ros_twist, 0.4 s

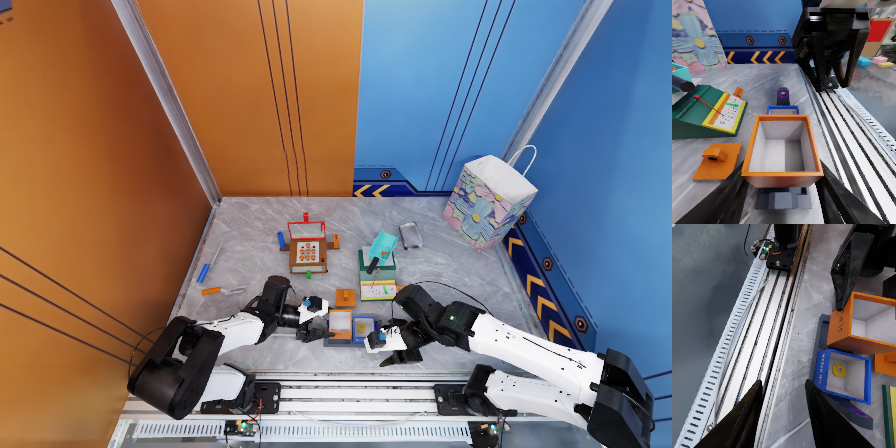R 86 -59 118, -16 62 -77, 97 24 0, 43. L 173 74 97, -2 -94 -33, -100 2 0, 62. Camera -124 54 879, 64 1 -76, 1 -100 0

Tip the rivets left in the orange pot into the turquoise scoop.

right_twist: {linear: {x: 0.000, y: 0.000, z: 0.000}, angular: {x: 0.00, y: 0.00, z: 0.00}}
right_gripper: {position: 0.044}
left_twist: {linear: {x: 0.001, y: 0.002, z: -0.030}, angular: {x: 0.00, y: -0.01, z: 0.00}}
left_gripper: {position: 0.021}
